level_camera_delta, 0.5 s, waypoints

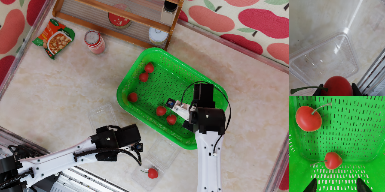R 183 864 5, 11 99 1, 48 -6 88, 56. L -129 885 -106, -8 97 -22, -3 -22 -97, 37. Camera 966, 0 100 10, 100 0 0

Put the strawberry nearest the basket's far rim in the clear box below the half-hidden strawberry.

R508519495490507496499 L500500500500500500497
